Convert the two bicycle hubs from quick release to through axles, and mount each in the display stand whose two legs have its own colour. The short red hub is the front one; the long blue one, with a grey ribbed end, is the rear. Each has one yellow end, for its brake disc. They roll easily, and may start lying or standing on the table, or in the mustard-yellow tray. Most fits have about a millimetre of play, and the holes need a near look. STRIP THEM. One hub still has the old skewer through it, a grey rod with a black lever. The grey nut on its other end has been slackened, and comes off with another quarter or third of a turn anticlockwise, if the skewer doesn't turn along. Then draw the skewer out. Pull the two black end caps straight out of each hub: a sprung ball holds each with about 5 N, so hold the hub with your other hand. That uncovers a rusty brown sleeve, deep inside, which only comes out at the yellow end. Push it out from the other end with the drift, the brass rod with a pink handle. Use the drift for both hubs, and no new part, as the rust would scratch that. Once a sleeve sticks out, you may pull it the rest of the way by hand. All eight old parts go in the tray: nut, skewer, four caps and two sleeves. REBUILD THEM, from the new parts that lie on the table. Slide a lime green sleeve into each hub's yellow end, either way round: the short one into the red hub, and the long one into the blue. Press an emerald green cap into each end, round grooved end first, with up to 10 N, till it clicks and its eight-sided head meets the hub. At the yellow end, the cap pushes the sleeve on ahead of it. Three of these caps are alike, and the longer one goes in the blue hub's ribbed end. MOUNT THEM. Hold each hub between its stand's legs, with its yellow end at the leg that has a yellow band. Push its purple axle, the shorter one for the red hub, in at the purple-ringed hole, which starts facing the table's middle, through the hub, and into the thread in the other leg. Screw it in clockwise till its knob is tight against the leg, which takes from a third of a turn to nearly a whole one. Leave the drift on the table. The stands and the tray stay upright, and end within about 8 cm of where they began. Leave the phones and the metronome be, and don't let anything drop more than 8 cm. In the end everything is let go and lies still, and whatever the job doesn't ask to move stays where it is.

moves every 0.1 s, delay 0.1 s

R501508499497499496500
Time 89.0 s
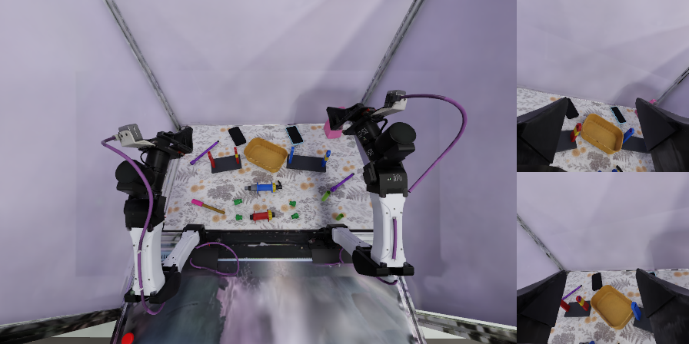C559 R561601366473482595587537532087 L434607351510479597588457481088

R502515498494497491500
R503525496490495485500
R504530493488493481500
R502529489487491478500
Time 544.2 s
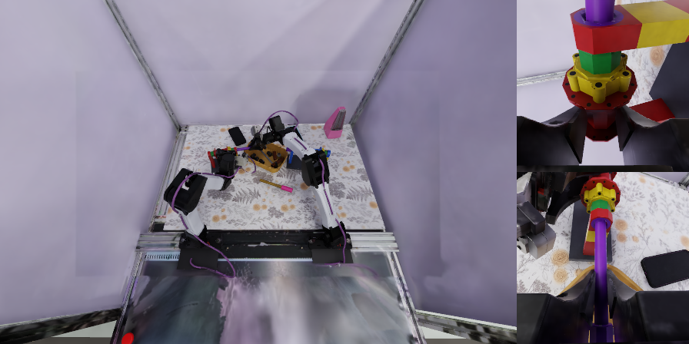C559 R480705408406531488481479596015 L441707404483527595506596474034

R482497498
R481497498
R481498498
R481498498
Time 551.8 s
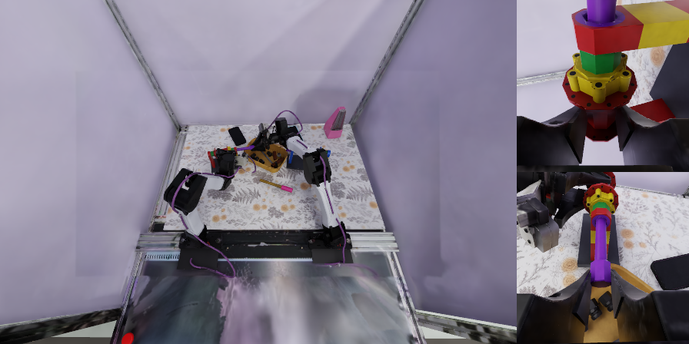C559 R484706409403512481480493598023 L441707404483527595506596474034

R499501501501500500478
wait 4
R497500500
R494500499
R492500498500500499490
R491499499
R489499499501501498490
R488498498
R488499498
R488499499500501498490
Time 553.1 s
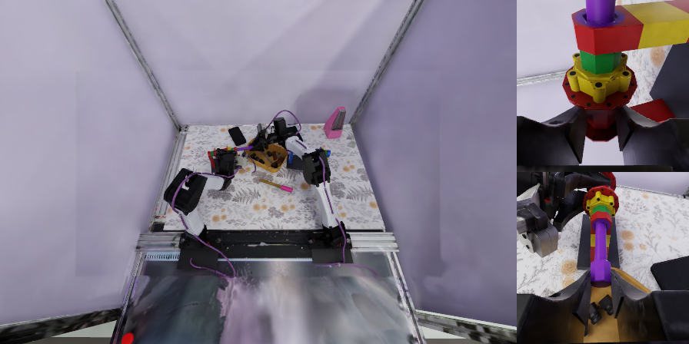C559 R482706409403513481480492598023 L441707404483527595506596474034

R489499499
R488499499
R487501498
R488502499
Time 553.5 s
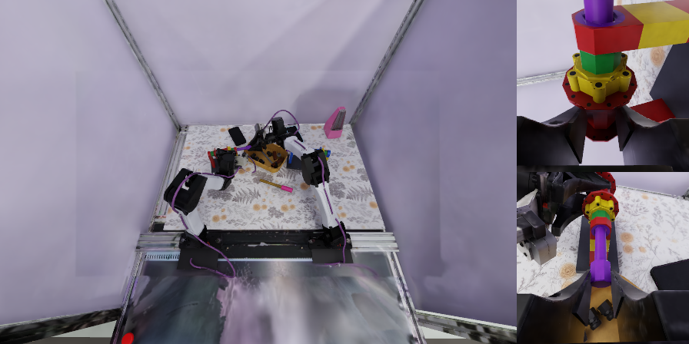C559 R479705408403514482480492598024 L441707404483527595506596474034

R487502498
R485501498
R484502498
R482502498
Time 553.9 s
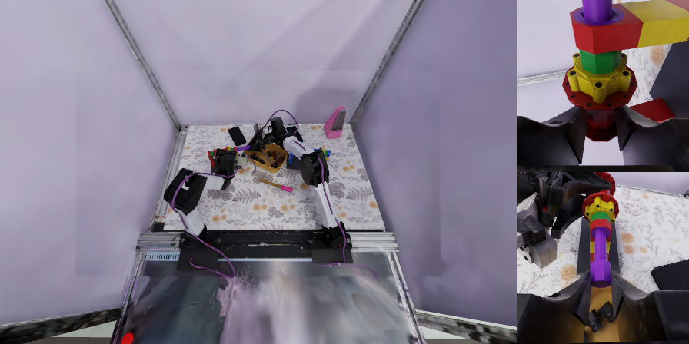C559 R478705408403515482481493598024 L441707404482527595506596473034

R480502498
R480502498
R480502497
R481502498
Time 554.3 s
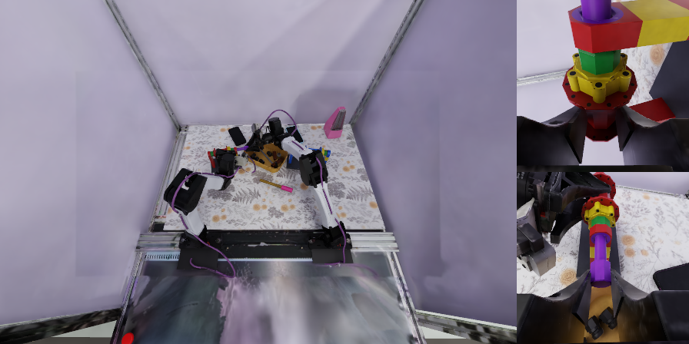C559 R476705408403515482481494598024 L441707404482527595506596473034

R482502498
R480501497
R480501497
R482501498
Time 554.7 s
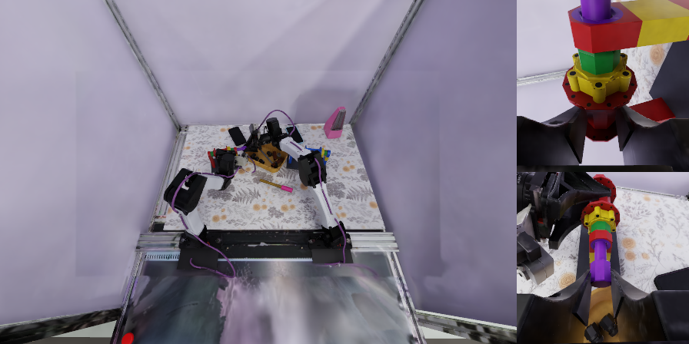C559 R473705407403516482481494598023 L441707404482527595506596473034

R481501497
R480501497
R482501498
R481501498
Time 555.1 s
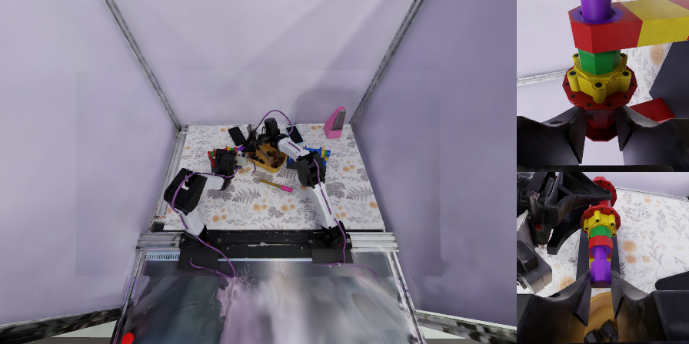C559 R470705407403516482481494598023 L441707404482527595506596473034

R481501497
R484501498
R488501499
R488501499
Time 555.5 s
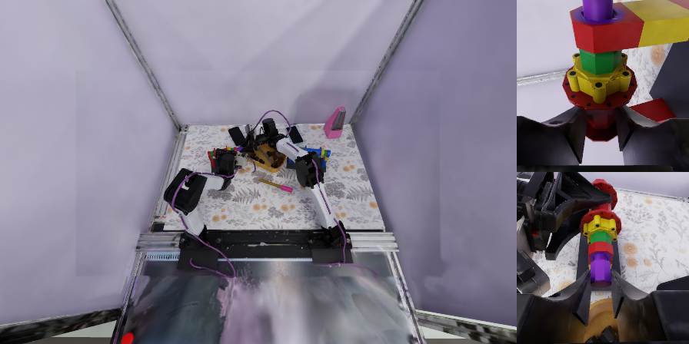C559 R468705406403516482481494598023 L441707404482527595506596474034

R488501499
R488501499
R488501499
R488501499
R488501499
R488501499502499501525
R488501499502499501525
R489501499502499501524
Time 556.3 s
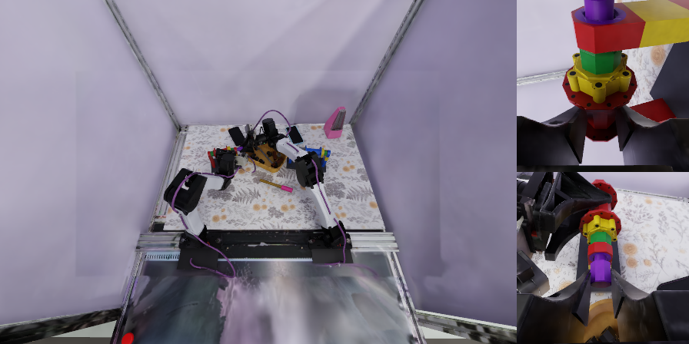C559 R467705406403515482480493598035 L441707404482527595506596474034

R496505499
R505510504498502499500
R508511506497503498500
R509509506497503498500
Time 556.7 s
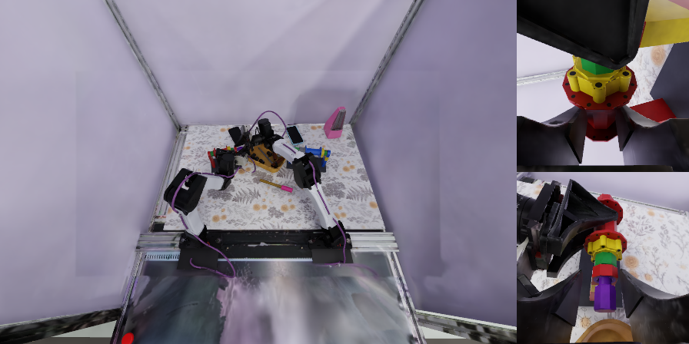C559 R463703404403514479478490597048 L441707404482527595506596474034

R512509506497502501500
R512509504496501504500
R509507501497500504500
R506499498498498507500
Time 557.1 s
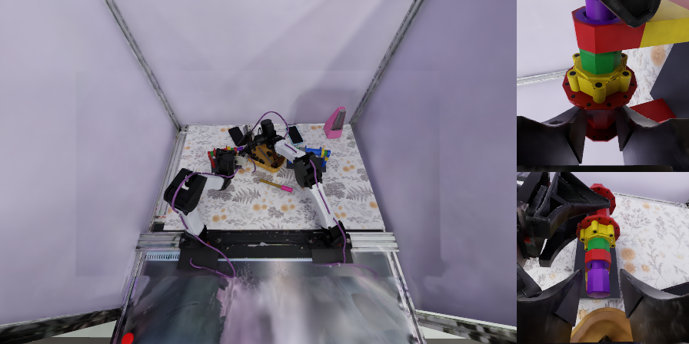C559 R466706407402513483482493598048 L441707404482527595506596474034

R504493496500496510500
R504494494499495511500
R506496494499496511500
R504497494507496509500
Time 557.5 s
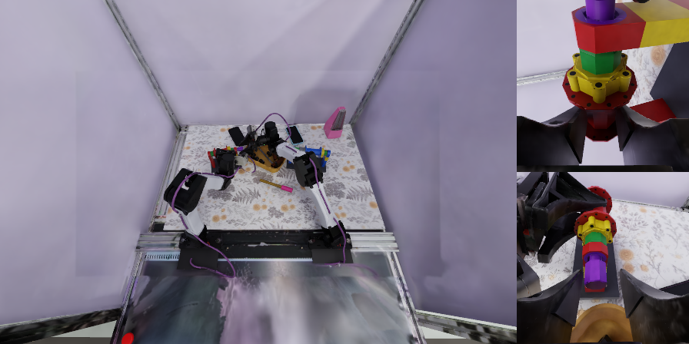C559 R468706408402505483483493598048 L441707404482527595506596474034

R502497493515496507500
R500495493515497505500
R499495494512497503500
R498494494508497502500
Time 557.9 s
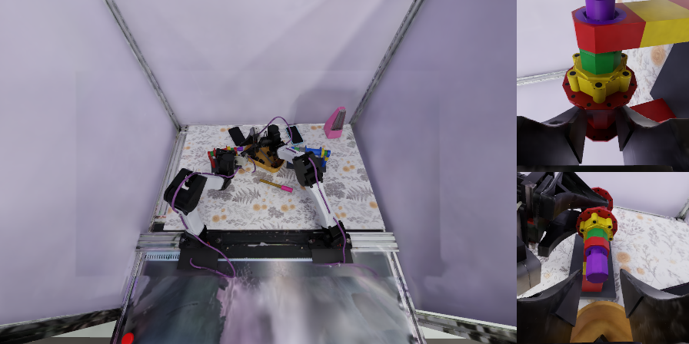C559 R469707408402501482482485597048 L441707404482527595506596474034

R498492494506498502500
R498493494504498501500
R498493494504498501500
R498493495503498501500
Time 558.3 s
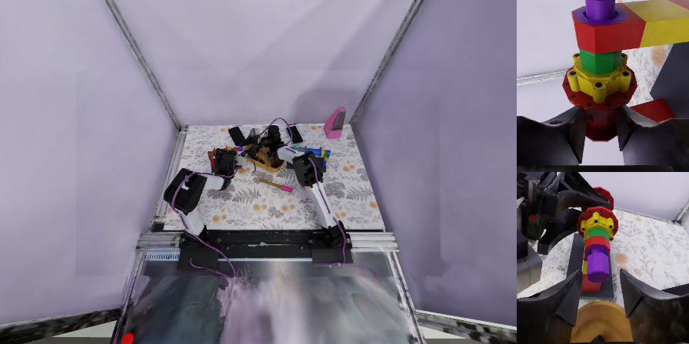C559 R469707408402500482482482597048 L441707404482527595506596474034

R498492495
R499492497
R499492498
R499491499
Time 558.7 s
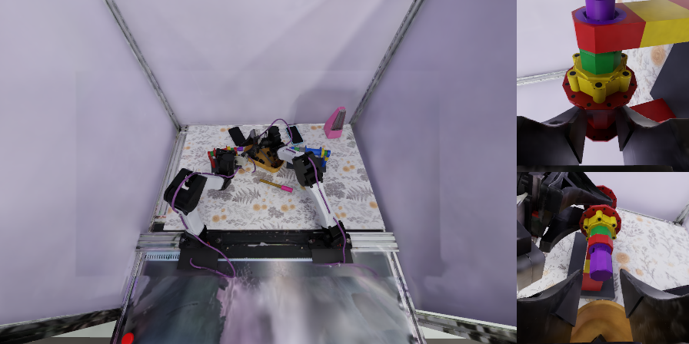C559 R469708407402500481481481596048 L441707404482527595506596474034

R499491499
R499491499
R499492499
R499494500
hold
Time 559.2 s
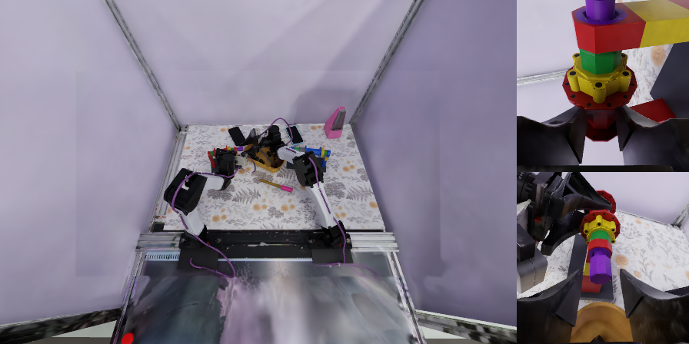C559 R469706407402500481481479596048 L441707404482527595506596474034

hold
R499502500
R500502500
R500502500
R500502501
R500502501
R500502501
R500502501
R500502501
R500502501499500500460
R500502500499500500460
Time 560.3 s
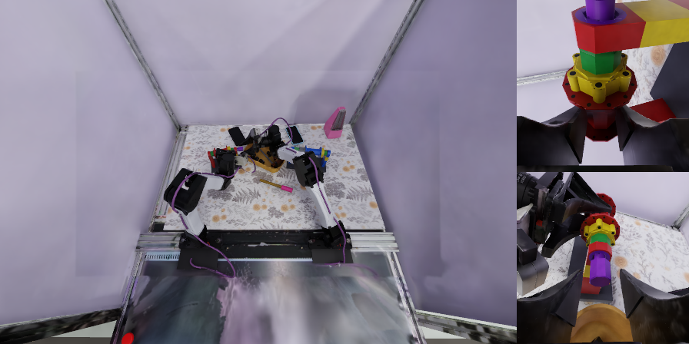C559 R469705407402500481481478596042 L441707404482527595506596474034

R500502500499500500465
R500501501500500500477
R500502501500500500477
R500502501500500500477
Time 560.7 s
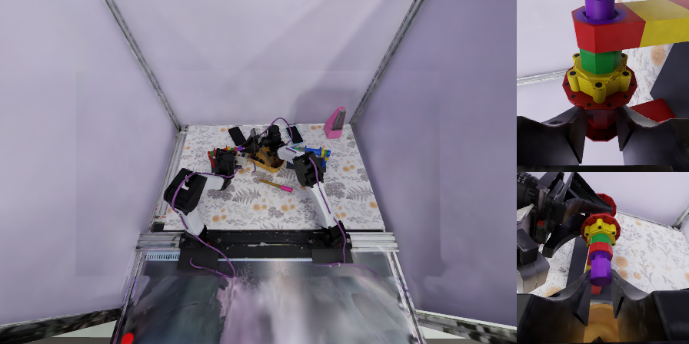C559 R469705406402500480481479596024 L441707404482527595506596474034

R497501500
R494501499
R492501498
R492501498
R492501498486499497490
R494502499473499494490
R494502499461499492490
R494502498456500492490
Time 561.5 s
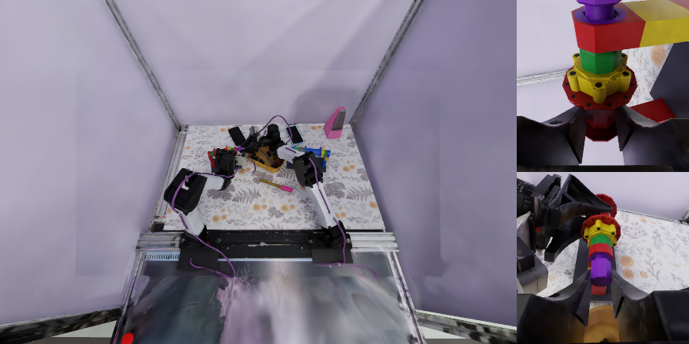C559 R468705406402500480480493598024 L441707404482527595506596474034

R494501498453500491490
R494501498452500491490
R494502498451500490490
R494501498451500490490
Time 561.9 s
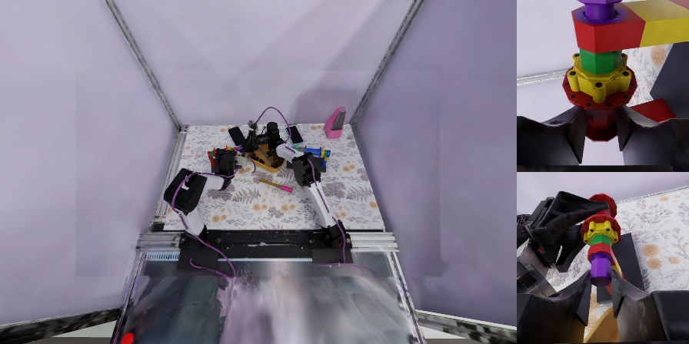C559 R468705407402500480481536591024 L441707404482527595506596474034

R494501497450500490490
R494501497450500490490
R494501498450500490490
R494501498450500490490
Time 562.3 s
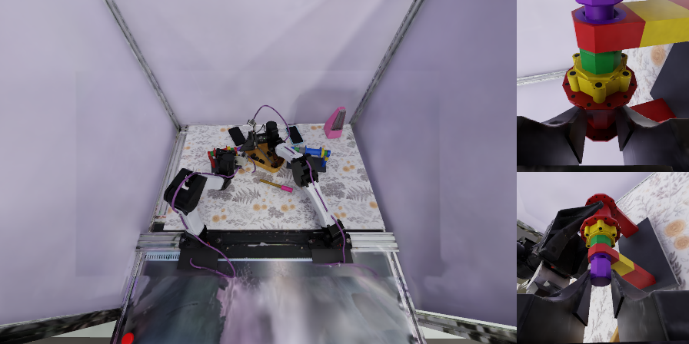C559 R468706407402500480487578561024 L441707404482527595506596474034

R494501498450500490490
R495501498450500490490
R495501498463500493490
R495501498476500496490
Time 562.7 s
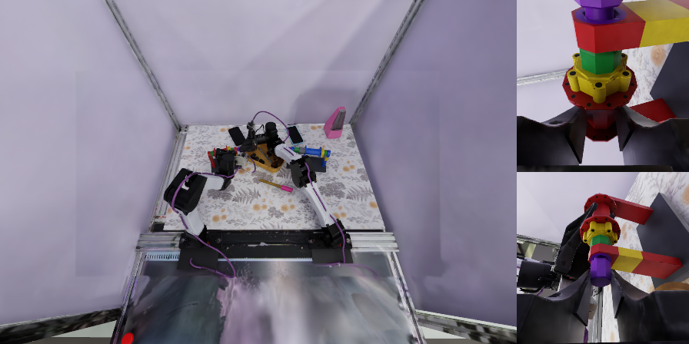C559 R468706407402500480495597525024 L441707404482527595506596474034

R495501498488500498490
R495501498495500500490
R495501498
R495501498
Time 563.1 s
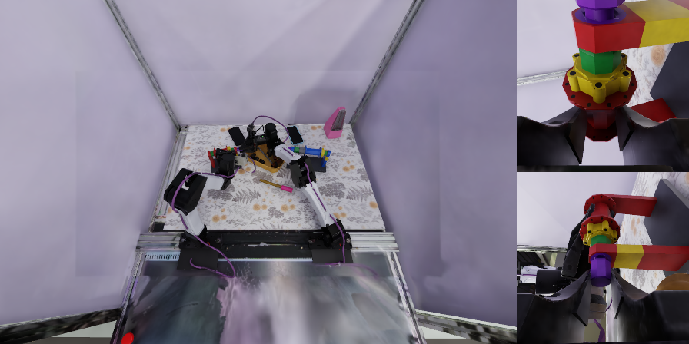C559 R468706407402500480498600509024 L441707404482527595506596474034

R495500498
R496500499
R496500499
R496500499
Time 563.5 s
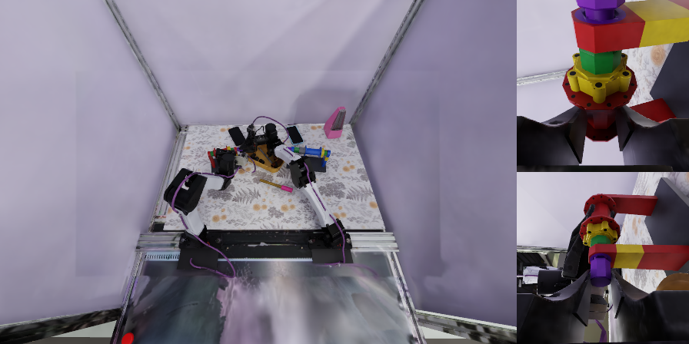C559 R468706407402499480498600508024 L441707404482527595506596474034

R496500499
R496500498
R496500498
R496500498501500500525 L500501500499500501521
R496500498501500500525 L500501500499500501521
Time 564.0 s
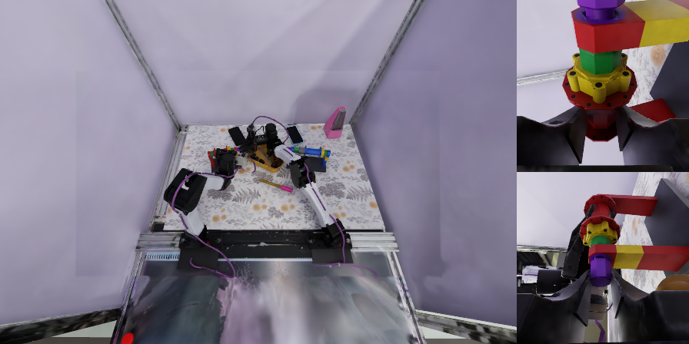C559 R468706407402499480497600509024 L441707404482527595506596474034

R499500501501501500524 L502499491499500500521
R507502505 L505497483
R512502509509502501500 L505495475
R512503509516502503500 L506496472
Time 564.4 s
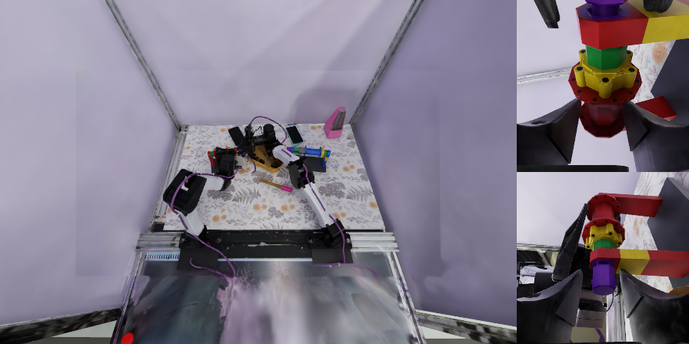C559 R465706405402499479497599510048 L441705402482526595506597475054

R512502509521502503500 L503500474
R512501509521502503500 L501505478496499501500
R512500508521502503500 L500508481495499501500
R512498508519503503500 L499510483495499501500
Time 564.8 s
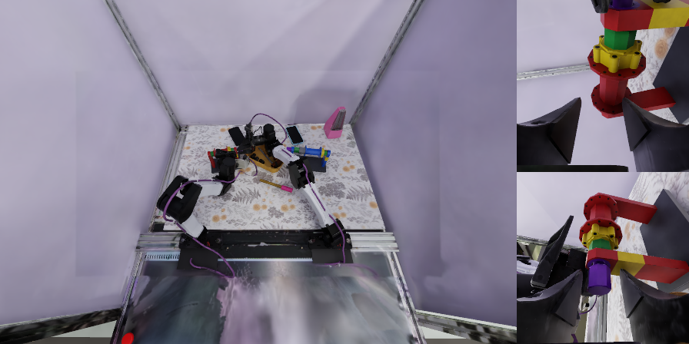C559 R465707405402499479493596528048 L444701396483523596507597478055

R512497507518503503500 L499510484495500501500
R512494507518502503500 L499510484495500501500
R512487507519502503500 L500510485495500501500
R512487507518502503500 L500510486495500501500
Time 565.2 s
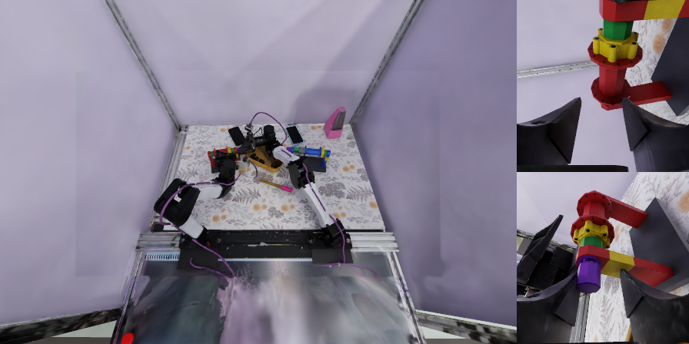C559 R465710405402499479490590542048 L444701393483523596507597477055

R512487506526502504500 L499511489495499501500
R512487506535502506500 L498512491495499501500
R511486506544502508500 L498512493495500501500
R511486506548502509500 L499512494495500501500
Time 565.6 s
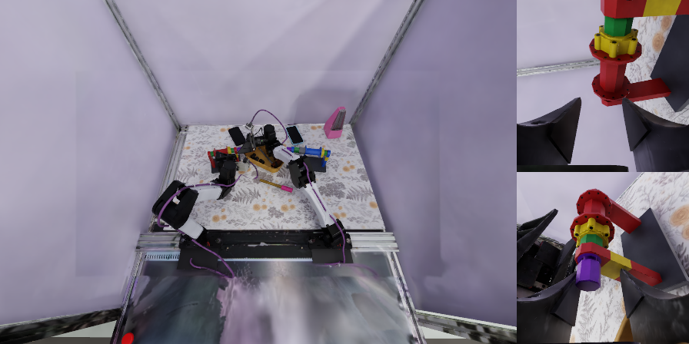C559 R466710406402500479487577562048 L444700391483523596507597478055

R510486506551502510500 L499512494495500501500
R510486506552502510500 L499512494495500501500
R510486506553502510500 L499510494496500501500
R510486506553502510500 L499507496497500501500
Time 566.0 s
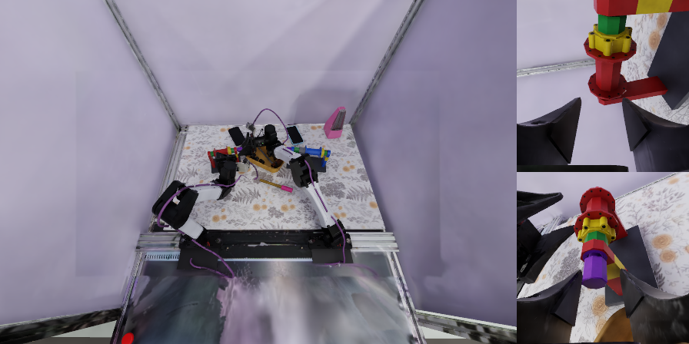C559 R466710405402500480481542589048 L444702390482526595507597475055

R510486507554502510500 L500503498
R510486507554502510500
R510487506554502510500
R511487505553501510500
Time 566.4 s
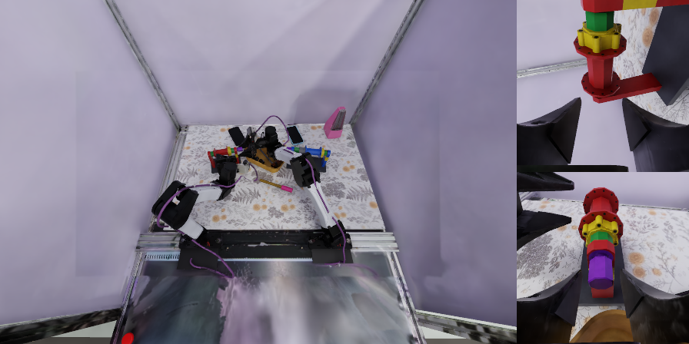C559 R466709406402500480480494598048 L444703390482528594506596473055

R511487505553501510500
R511486506553501510500
R511486505552502510500
R511486504552502510500
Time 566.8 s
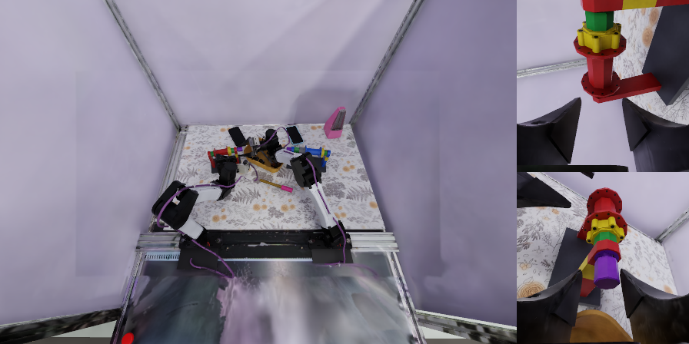C559 R466709406402500480482448584048 L444703389482528594506596473055

R511487504552502510500
R511486504552502510500
R511486504538502507500
R511487503524502504500
